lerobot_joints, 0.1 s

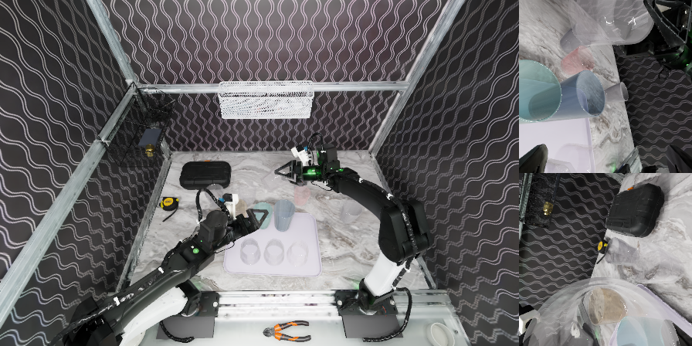R joints 19 101 76 -8 -53 37, 397 -26 234, 21 92 -33, 33 -38 -86, 83. L joints -42 49 27 5 10 -61, 229 66 216, 60 -75 -29, -17 -48 86, 93. Camera -123 58 881, 63 0 -77, -1 -100 -1
{"right_j1.pos": 19.2, "right_j2.pos": 101.4, "right_j3.pos": 76.0, "right_j4.pos": -8.3, "right_j5.pos": -53.1, "right_j6.pos": 37.3, "right_grip.pos": 89, "left_j1.pos": -41.6, "left_j2.pos": 49.3, "left_j3.pos": 26.9, "left_j4.pos": 5.3, "left_j5.pos": 10.4, "left_j6.pos": -61.0, "left_grip.pos": 99}

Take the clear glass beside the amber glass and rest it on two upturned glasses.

{"right_j1.pos": 20.3, "right_j2.pos": 93.8, "right_j3.pos": 64.6, "right_j4.pos": 14.9, "right_j5.pos": -50.9, "right_j6.pos": 59.9, "right_grip.pos": 84, "left_j1.pos": -37.3, "left_j2.pos": 52.8, "left_j3.pos": 26.1, "left_j4.pos": 21.2, "left_j5.pos": 17.0, "left_j6.pos": -71.7, "left_grip.pos": 100}
